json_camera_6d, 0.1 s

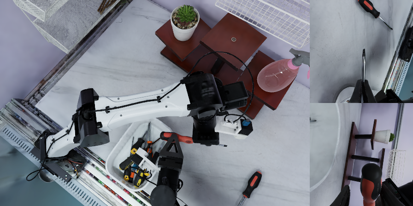R 57 118 609, 18 -87 47, -6 -48 -87, 46. L 158 117 591, 26 68 69, -19 73 -65, 5. Camera 759, 0 -31 -95
{"right": {"position": [0.057, 0.118, 0.609], "rotation": [-0.982, -0.130, 0.138, -0.059, -0.484, -0.873], "gripper": 0.046}, "left": {"position": [0.158, 0.117, 0.591], "rotation": [0.946, -0.042, -0.320, -0.189, 0.732, -0.654], "gripper": 0.005}}

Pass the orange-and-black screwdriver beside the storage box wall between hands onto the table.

{"right": {"position": [0.057, 0.109, 0.604], "rotation": [-0.983, -0.133, 0.130, -0.053, -0.469, -0.882], "gripper": 0.046}, "left": {"position": [0.159, 0.119, 0.589], "rotation": [0.948, -0.048, -0.316, -0.183, 0.729, -0.659], "gripper": 0.000}}
